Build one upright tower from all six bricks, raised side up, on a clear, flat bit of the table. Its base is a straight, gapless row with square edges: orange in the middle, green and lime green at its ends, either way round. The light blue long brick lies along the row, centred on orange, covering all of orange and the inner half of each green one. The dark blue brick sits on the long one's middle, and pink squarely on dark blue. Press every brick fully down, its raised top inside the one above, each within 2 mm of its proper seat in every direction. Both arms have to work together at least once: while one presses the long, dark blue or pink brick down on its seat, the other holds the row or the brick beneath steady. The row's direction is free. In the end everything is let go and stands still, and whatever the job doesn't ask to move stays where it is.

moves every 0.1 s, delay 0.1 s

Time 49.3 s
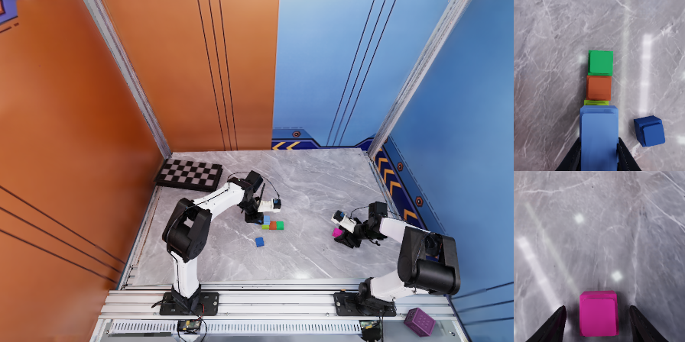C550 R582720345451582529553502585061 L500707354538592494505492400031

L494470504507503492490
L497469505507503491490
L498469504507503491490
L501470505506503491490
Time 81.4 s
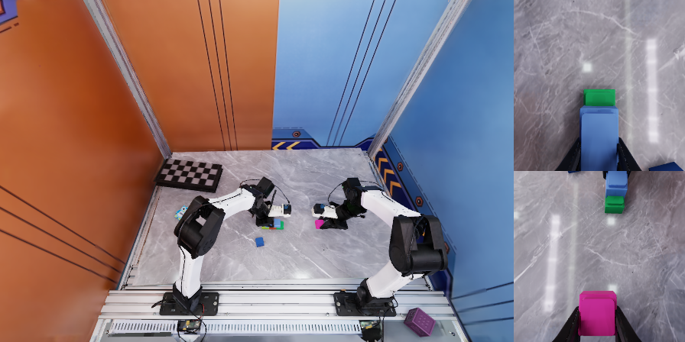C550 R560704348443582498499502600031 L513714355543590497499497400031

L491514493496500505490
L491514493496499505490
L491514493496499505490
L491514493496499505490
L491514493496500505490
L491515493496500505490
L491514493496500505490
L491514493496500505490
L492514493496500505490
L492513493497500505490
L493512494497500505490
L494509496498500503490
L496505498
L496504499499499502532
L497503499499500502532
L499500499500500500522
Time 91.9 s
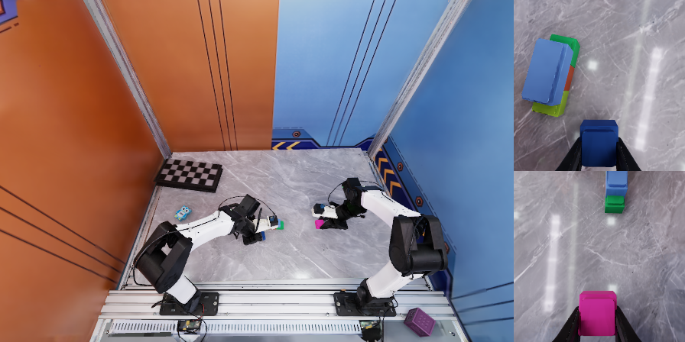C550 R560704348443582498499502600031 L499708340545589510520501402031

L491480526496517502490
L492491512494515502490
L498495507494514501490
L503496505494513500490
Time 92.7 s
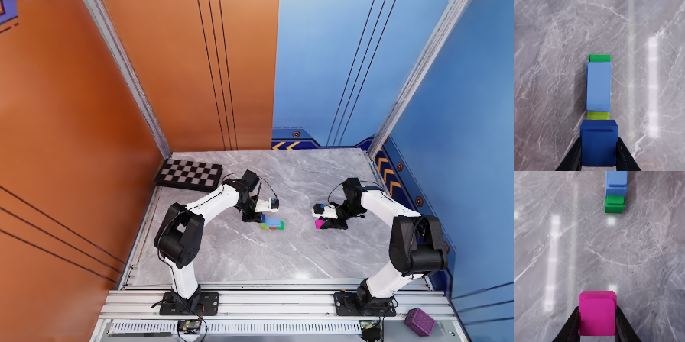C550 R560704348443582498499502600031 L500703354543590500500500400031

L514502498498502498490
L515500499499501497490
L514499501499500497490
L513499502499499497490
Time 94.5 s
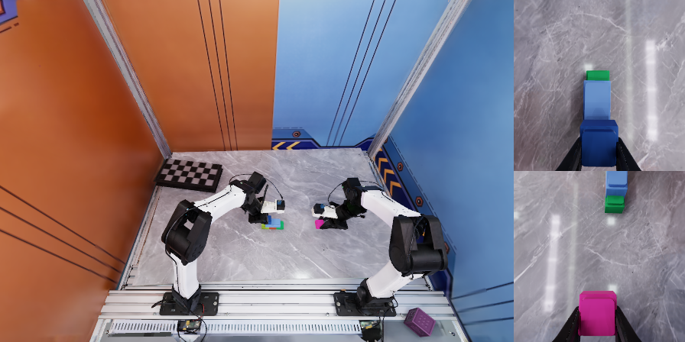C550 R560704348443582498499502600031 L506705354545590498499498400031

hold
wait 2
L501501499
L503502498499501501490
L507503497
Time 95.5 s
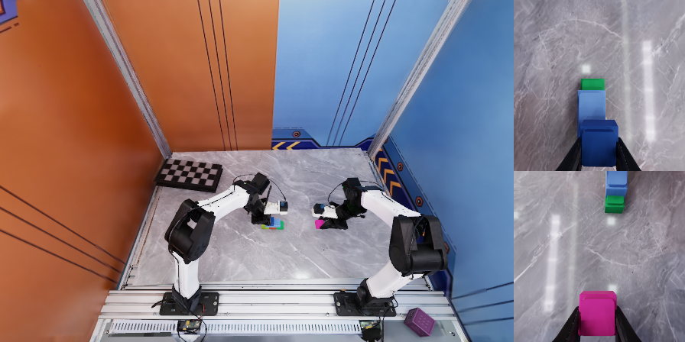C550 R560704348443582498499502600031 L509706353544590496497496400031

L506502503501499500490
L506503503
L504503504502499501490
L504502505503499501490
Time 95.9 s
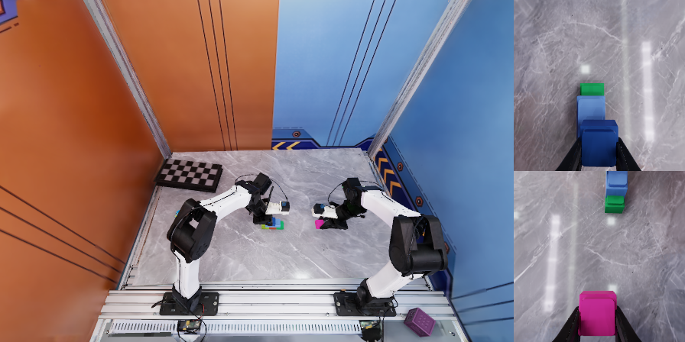C550 R560704348443582498499502600031 L511707352544590495498495400031

L502501506503499500490
L501501506503499501490
L500501506503499501490
L500501506503499501490
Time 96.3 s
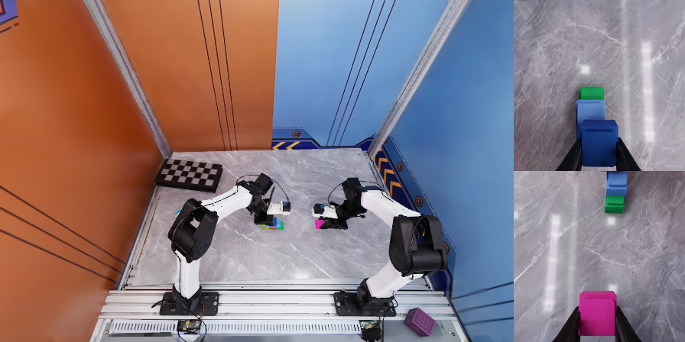C550 R560704348443582498499502600031 L512707353545589495498496400031

L499501505503499501490
L499501505
L499502503
L499501502
hold
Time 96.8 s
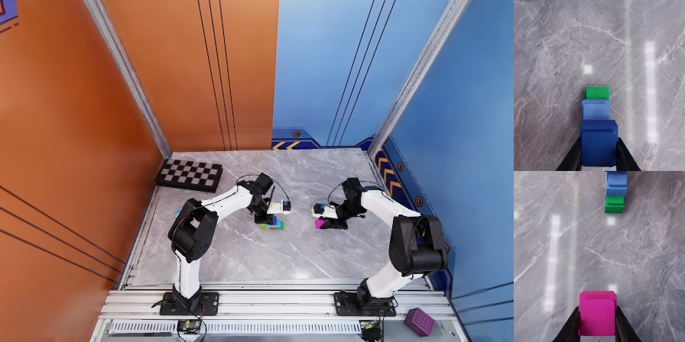C550 R560704348443582498499502600031 L512707354544590498499498400031

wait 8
L499502499
L499503499
L499505498498501501490
L499508498
L499509498
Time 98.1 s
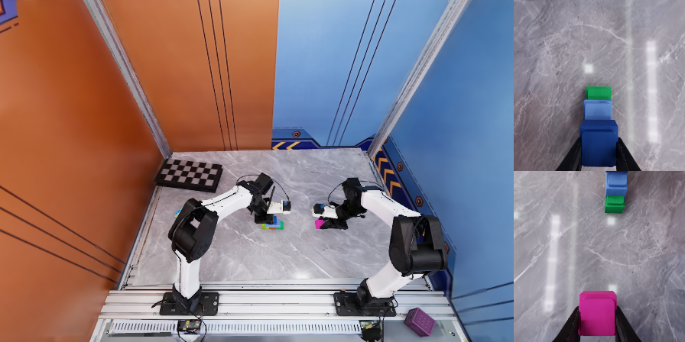C550 R560704348443582498499502600031 L512708354543590498499498400031

L499507498498500501490
L499508499
L500509499
L500510499497501502490
L498511498497500502490
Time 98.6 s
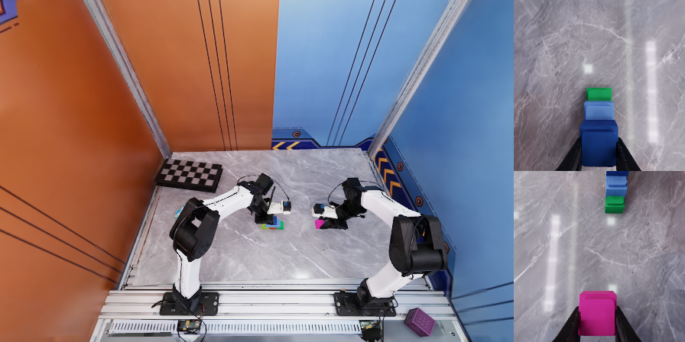C550 R560704348443582498499502600031 L512708355544590498499498400031

L496512496496500503490
L493514494496500504490
L493515493495500505490
L492516493495500505490
L491516492495500505490
L491516492495500505490
L491516492495500505490
L491516492495500505490
L491516492495500505490
L491516492495500505490
L492516492495500505490
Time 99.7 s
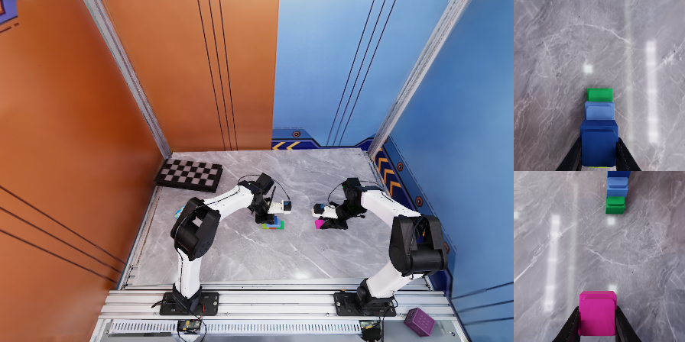C550 R560704348443582498499502600031 L512709355544590497499498400031

L492515493496500505490
L492511493496500504490
L493511493497500504490
L493511493497500504490
L493511493497500504490
L493511493497500504490
L493511494497500504490
L492511493496500504490
L493511493497500504490
L493511493497500504490
L493511493497500504490
R498500501 L493510494497500504490
R496499501 L494509495497500504490
R489497502 L496507496498500503490
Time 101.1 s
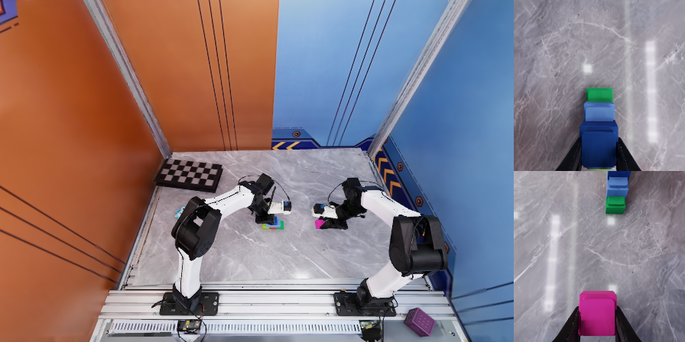C550 R560704348443582498499502600031 L513709355544590497499497400031

R484495503 L497504498499500502490
R480493505 L497503498499500502532
R479491508 L498503499499500502532
R479490511502503500490 L499500499500500501522
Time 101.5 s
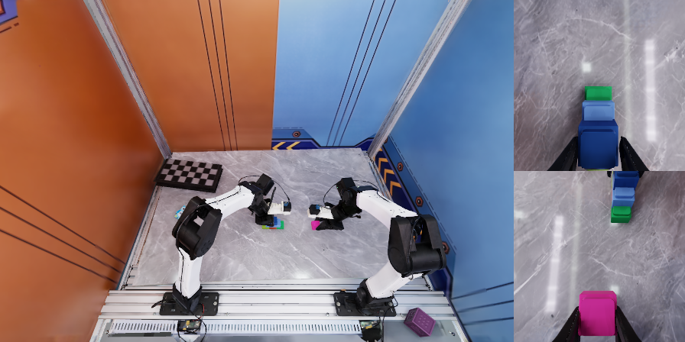C550 R554704347443582495497503600031 L510713353539592493499493400061

R478489511502504500490 L505487504504500497500
R478490511502504500490 L507481507506500491500
R479490512502504500490 L506481508506500488500
R479489513503503500490 L504481509506500481500
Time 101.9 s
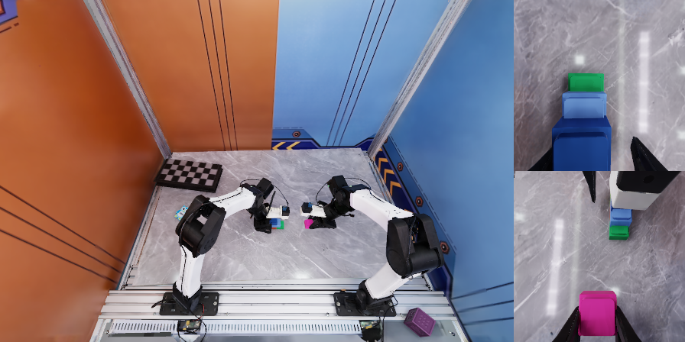C550 R547702347443582495498504600031 L508718351536593490500489401061

R479489513503503499490 L506476513508500473500
R479491512502503499490 L506472517509500466500
R479492512502504499490 L505474517509500465500
R479494511501504499490 L504477516509500466500
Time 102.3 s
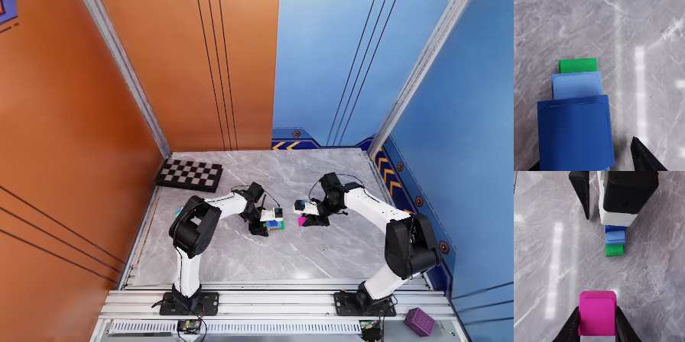C550 R541699348443582496498503600031 L506719350553584490500488401061

R479494512501504499490 L502479516510500467500
R478494513502503499490 L499482516510500468500
R478493513502503499490 L497484516510499469500
R477494513502503499490 L497487516509499473500
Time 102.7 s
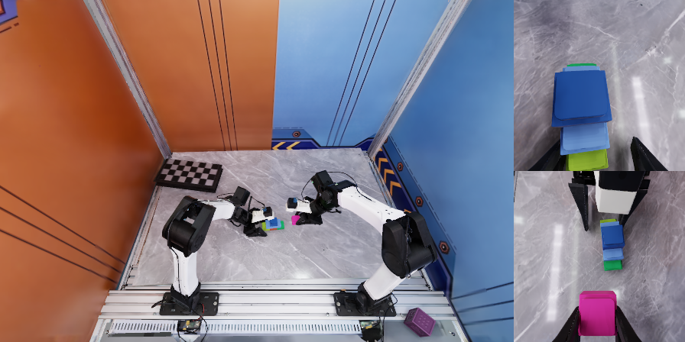C550 R534697349443582496499504600031 L505719350576565492498490401061

R477495513502504499490 L499490514508499475500
R475501513502504500490 L501493514507499483500
R475506513502504500490 L502494513506499489500
R480507513503503500490 L502495512505498495500
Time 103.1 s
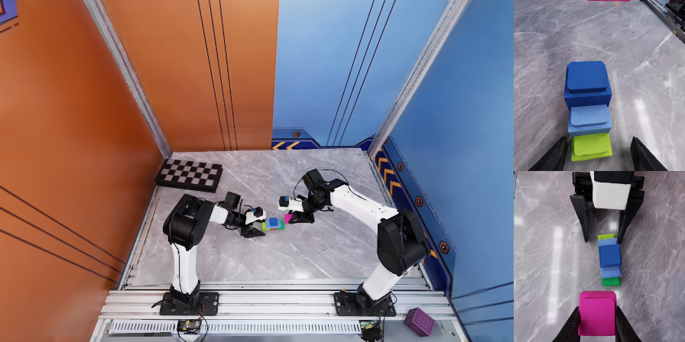C550 R527696350444582496499505600031 L504719351589546493496493400061

R482506514503503500490 L500496510504497498460
R484504515504503500490 L499496509503497499460
R484503515504502501490 L499495507502497499476
R486503514504502501490 L499495507502498500487
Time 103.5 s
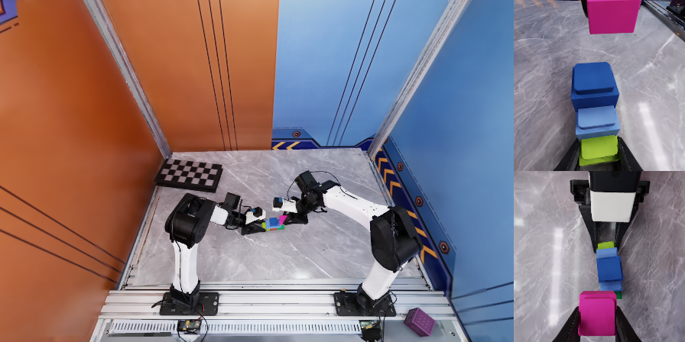C550 R522700350444583495500506600031 L505719352590543495496496400033

R489501513504502501490 L498495507502498500487
R490500512505502500490 L498495507502498500487
R489500512505502500490 L498495507
R489500512504501500490 L499496506
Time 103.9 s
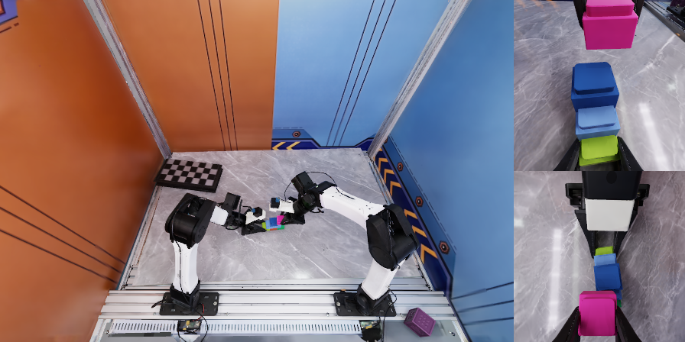C550 R520701351444583496501505600031 L505719352590543495496496400033

R491500512504501501490 L498497506
R493500512504501501490 L498498505
R495499511504502501490 L498498504
R495499510503501501490 L499499503501499500490
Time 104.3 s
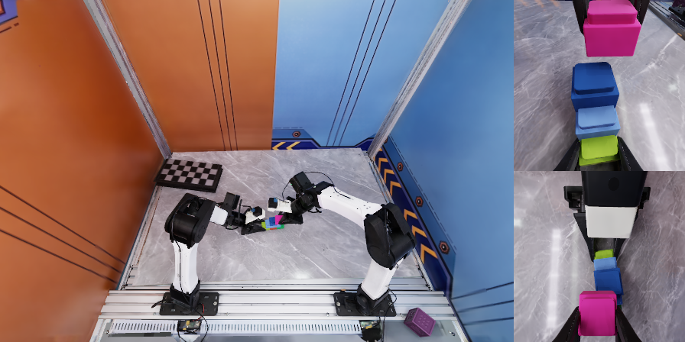C550 R519701352444583496501505600031 L505719353590543496497496400033

R496499509503501500490 L499499502
R496499509503501500490 L499499502
R496499508503501500490 L499499502
R497498506 L499499502
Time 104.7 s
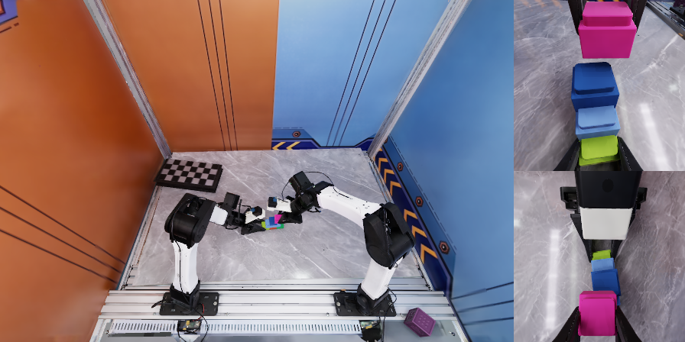C550 R518701353444583498501503600031 L505719353590543496498496400033

R498499503
hold
hold
hold
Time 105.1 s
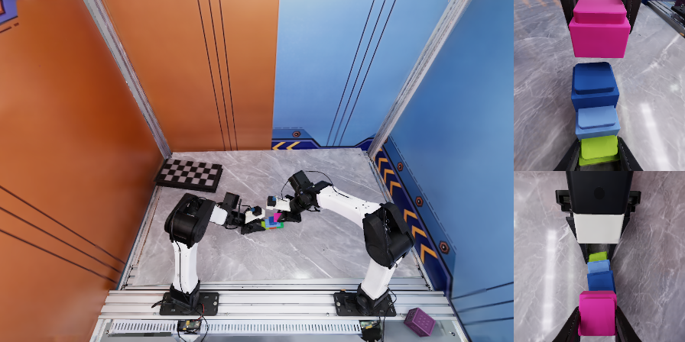C550 R517701354444583500502502600031 L504719354590544497498496400033

hold
R499501498499499500490
R499502496497497500490
R497503492495495500490
R496504487493492500490
R495503486493492501490
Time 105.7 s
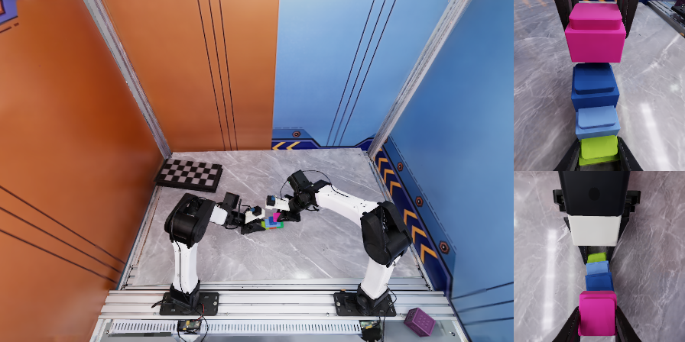C550 R517702354445583497500503600031 L504719354590544497498496400033

R495502487494492501490
R496500491497493501490
R496499494499494501490
R497499497500495501490
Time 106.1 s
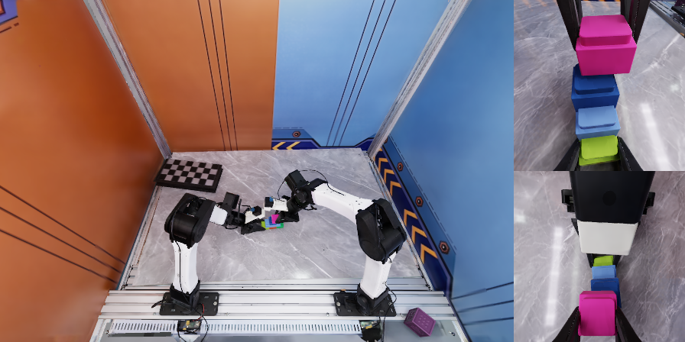C550 R515703353445583493496506600031 L504719354590544497498496400033

R496500498500495501490
R497501499500496501490
R497501500501496501490
R498500499501496501490
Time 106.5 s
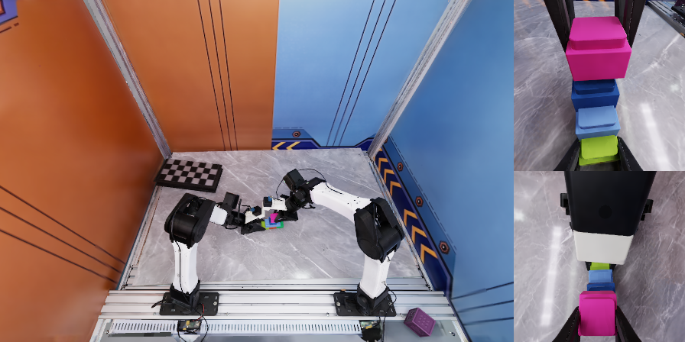C550 R514703354445583493493504600031 L504719354590544497498496400033

R497500500501496501490
R498499499501497501490
R499500498
R499500497
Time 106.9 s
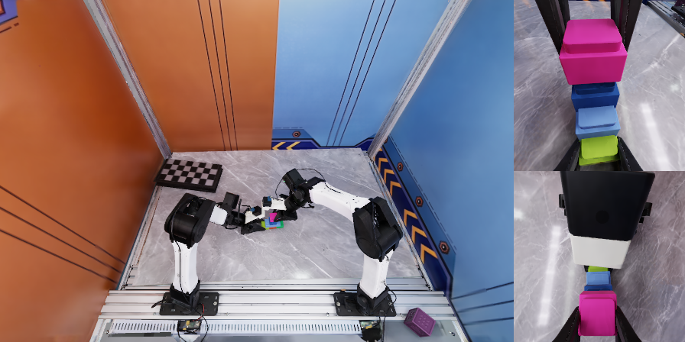C550 R513703355445583493492503600031 L504719354590544497498496400033

R500500497
R500500497
R500500497
R500500497
R500500497
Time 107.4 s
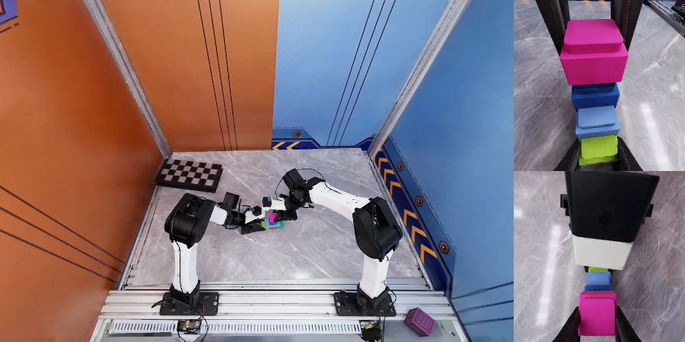C550 R513703355445583493490502600031 L504719354590544497498496400033

R500500498
R500500498
R500500498
R500501498
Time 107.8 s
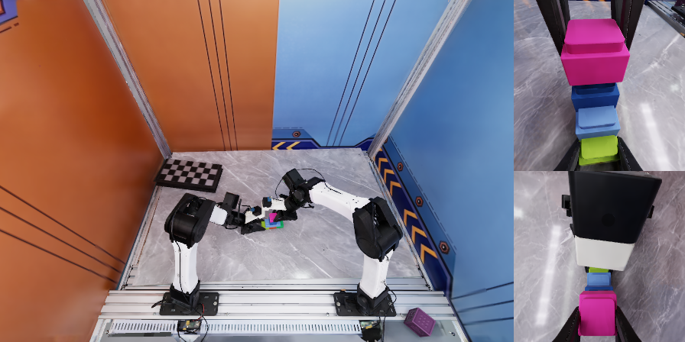C550 R513703355445583493490502599031 L504719354590544497498496400033

R501501498
R501501498
R501501498
R501501499
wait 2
R501502499
R501503499
R501504499499500499490
R500504500499500499490
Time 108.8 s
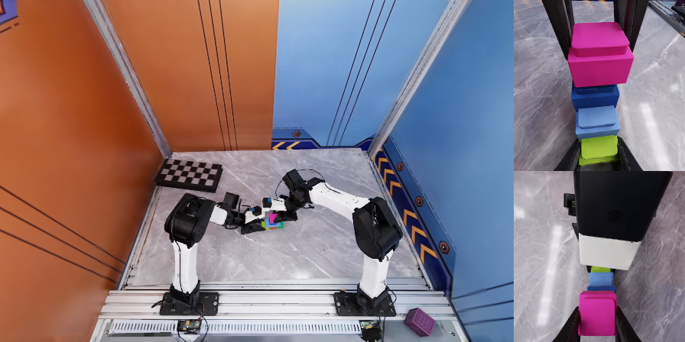C550 R513703354445583492490503599031 L504719354590544497498496400033

R500506500498500499490
R500508500
R499508501
R499508501498500498490
R499509502
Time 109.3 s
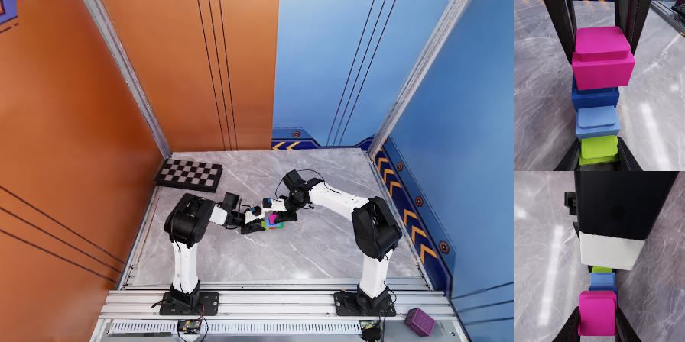C550 R513704354444583491489504599031 L504719354590544497498496400033

R499510503498500498490
R500511503498500497490
R501513503498501496490
R504515501498501495490
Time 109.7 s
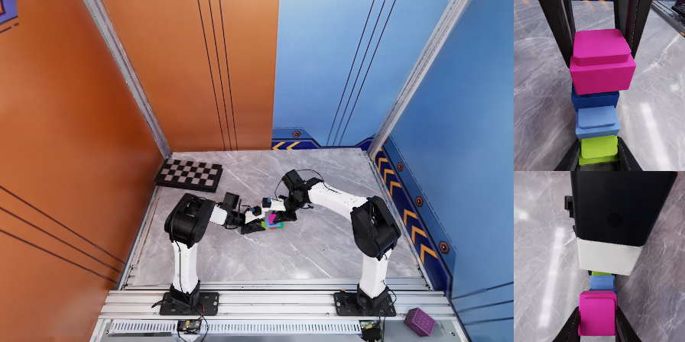C550 R512704354444582490489505599031 L504719354590544497498496400033

R506517499498501494490
R507517499497501493490
R507518499497501493490
R508518499497501493490
R507518499498501493490
R507518499497501493490
R507518499497501493490
R507518499498501493490
R507518499497501493490
R507518499498501493490
R507518499498501493490
R507517499498501494490
R507517499498501494490
R507518499498501494490
R507517499498501494490
R507517498498501494490
R507517498498501494490
R507517498498501494490
R507517498498501494490
R506515499498501495490
R506514499498501495490
R504510499499501496490
R503506499499500498490
R502500500
R501494500500500499490
R501485500
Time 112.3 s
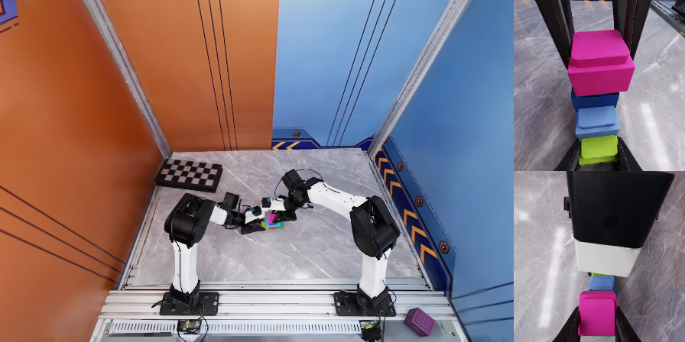C550 R512704354444582489489505599031 L504719354590544497498496400032

R501477500
R502468501
R500461504
R506460506504500503490
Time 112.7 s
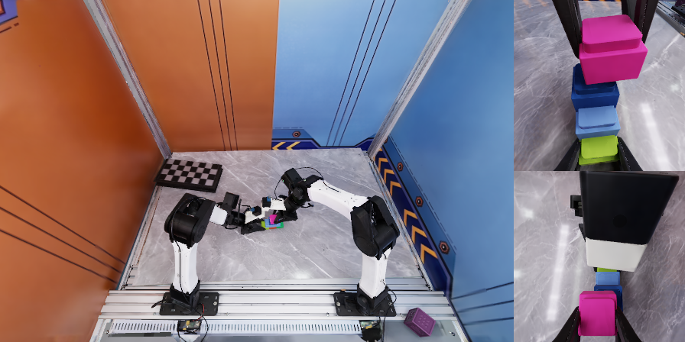C550 R513701353447584486489509599031 L504719354590544497498496400032

R512462507505500503490
R516466506506500503490
R516465508507501504490
R513464510509500505490
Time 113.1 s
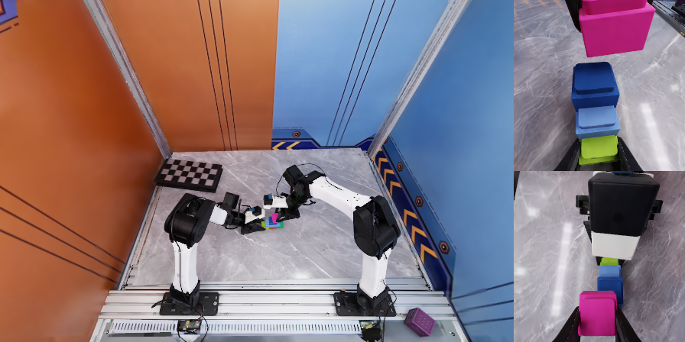C550 R517698353449584485490511599031 L504719354590544497498496400032

R510466509509500506490
R509469508508500505490
R506471508508500505490
R507472507507500505490
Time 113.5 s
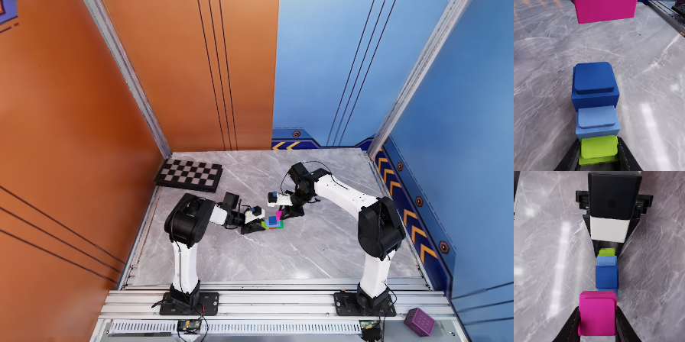C550 R520696354448584486490510599031 L504719354590544497498496400032

R507472507508500505490
R507471507508500505490
R504472506508500505490
R502473505507500505490
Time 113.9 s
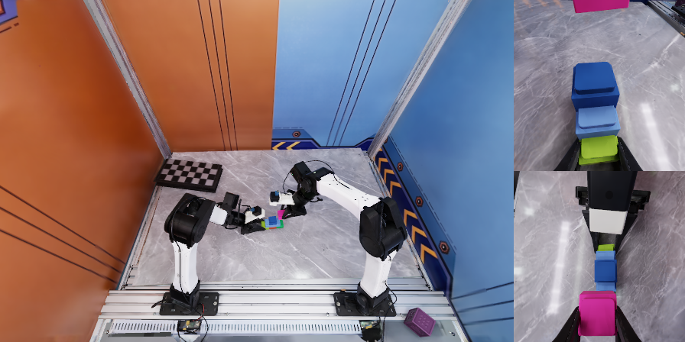C550 R522695354448585487489509599031 L504719354590544497498496400032

R501475505507500505490
R501475505507500505490
R501475506507500505490
R500478505506500505490
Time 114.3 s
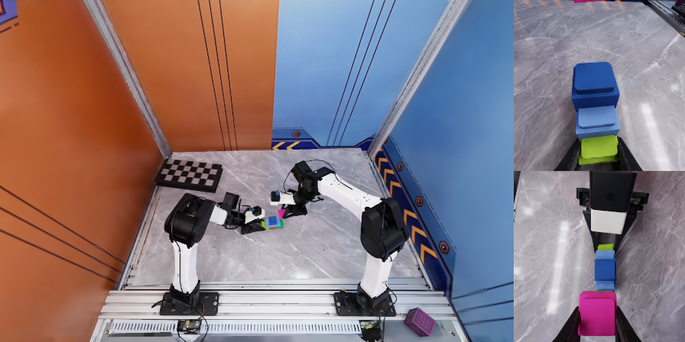C550 R522694355448584488489507599031 L504719354590544497498496400032

R499485504504500504490
R498492502
R497497502
R498498501
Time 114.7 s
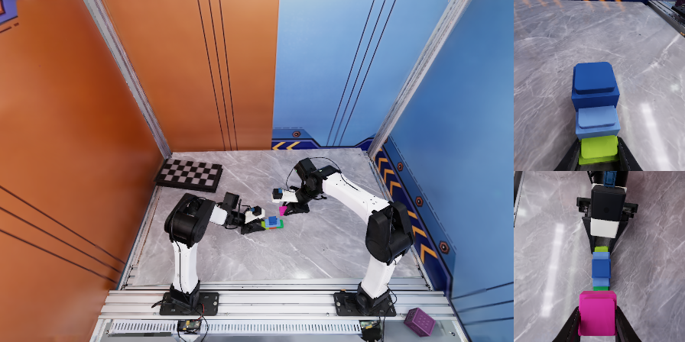C550 R523689355445583492489503599031 L504719354590544497498496400032

R498499501
hold
hold
hold
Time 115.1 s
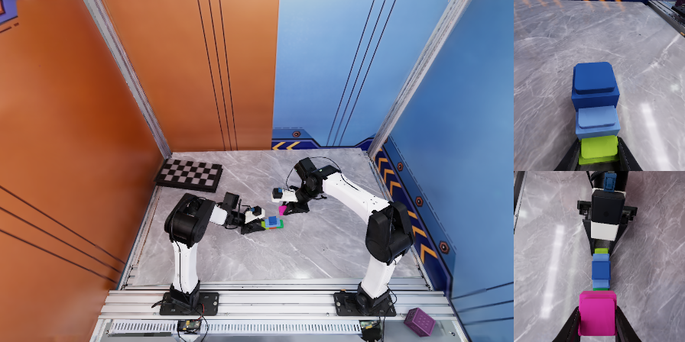C550 R522689355444583492489503599031 L504719354590544497498496400032

R502503499
R504506498
R508513494
R511520490
R505524490
R497523494
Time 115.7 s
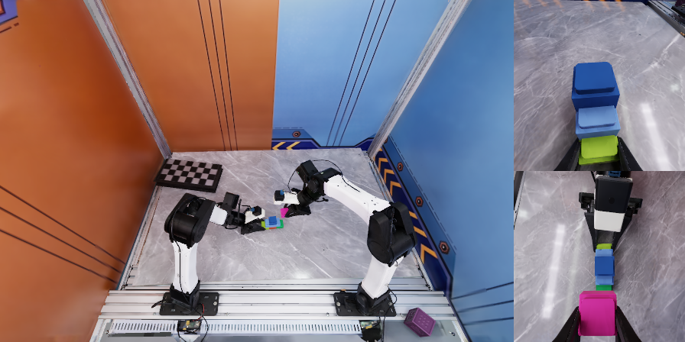C550 R525693353445583491490504599031 L504719354590544497498496400032

R493516499
R490514500
R487514499
R486516497
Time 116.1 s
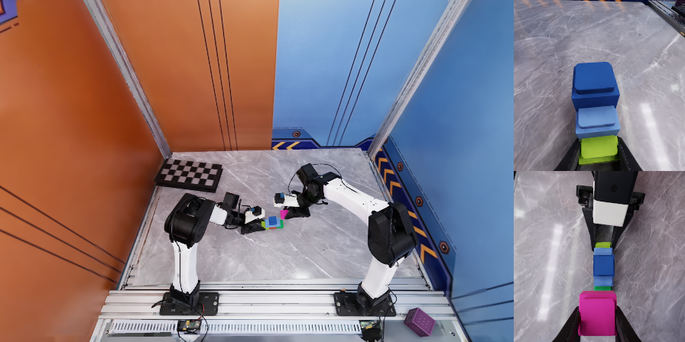C550 R523695354443582493489501599031 L504719354590544497498496400032

R488519497498500498490
R493519498497501497490
R494521498496501496490
R493520498497501496490
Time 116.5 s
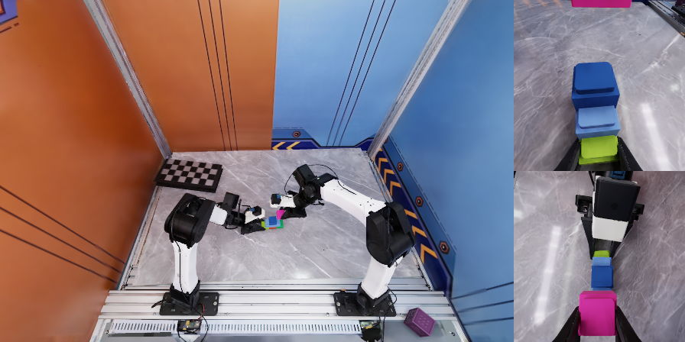C550 R520695354442582494489499599031 L504719354590544497498496400032

R491519499497501497490
R492517500498501497490
R494516501498501497490
R496514501499501497490
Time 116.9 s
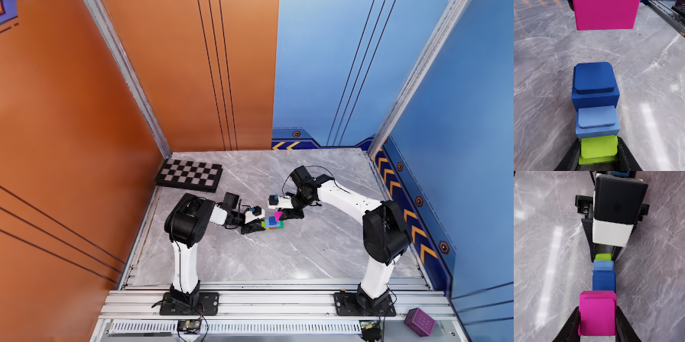C550 R518697354443582492488501599031 L504719354590544497498496400032

R497513501499501497490
R497512500499501497490
R498512500499501497490
R498512500499501497490
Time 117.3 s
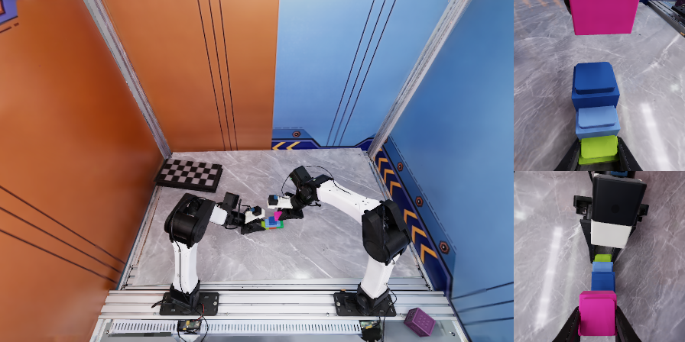C550 R518698354443582493489501599031 L504719354590544497498496400032

R499512500499501497490
R500509500
R501505500
R501503499
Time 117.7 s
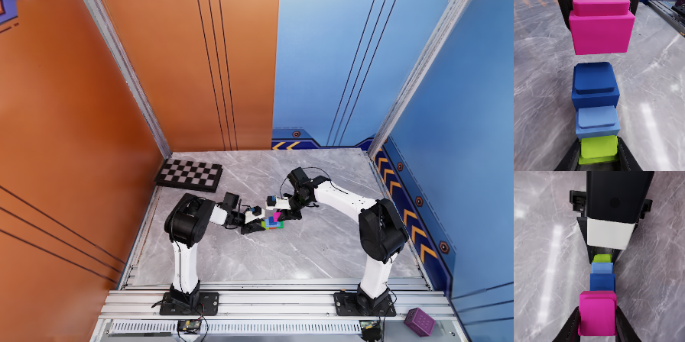C550 R517700354444583493490502599031 L504719354590544497498496400032

R501502498
R501502498
R501502498
R501502498
R501502498
R501501498
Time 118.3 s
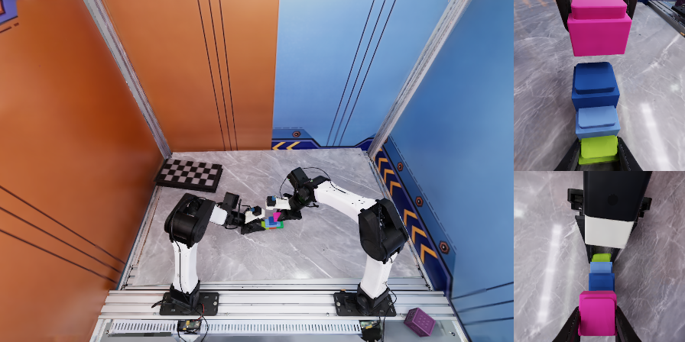C550 R517701354445583493490502599031 L504719354590544497498496400032

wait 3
R499500499
R498500499
R495501498499499500490
R492502497498499501490
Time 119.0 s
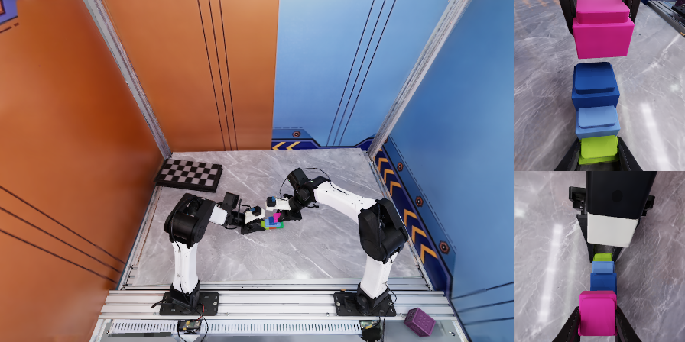C550 R517701354445583492490502599031 L504719354590544497498496400032

R493502498
R493501500
R492499503500501501490
R491499504
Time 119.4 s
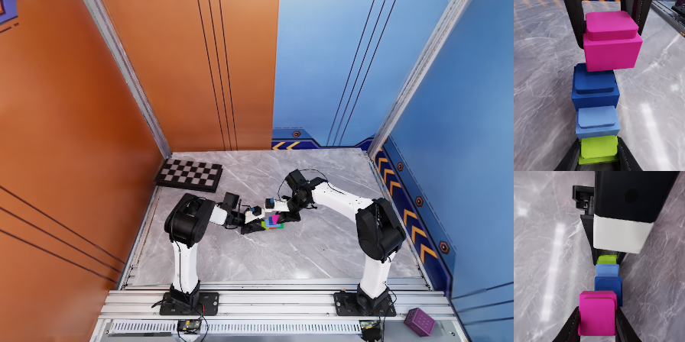C550 R516703353446583490489504599031 L504719354590544497498496400032

R491499506502502501490
R493498508
R494497509503502501490
R496497507
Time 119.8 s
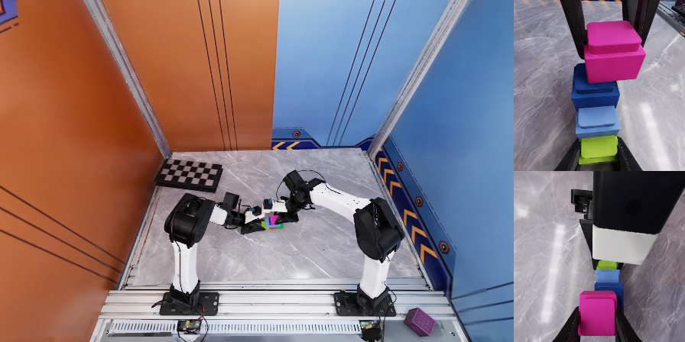C550 R514703353445583491490504599031 L504719354590544497498496400032

R496497506
R497497506
R497497505
R498497505
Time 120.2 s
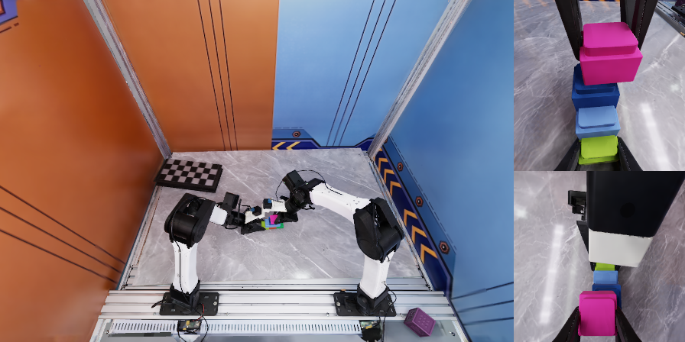C550 R514704353446583492490504599031 L504719354590544497498496400032

R498497505
R498497504
R499498502
hold
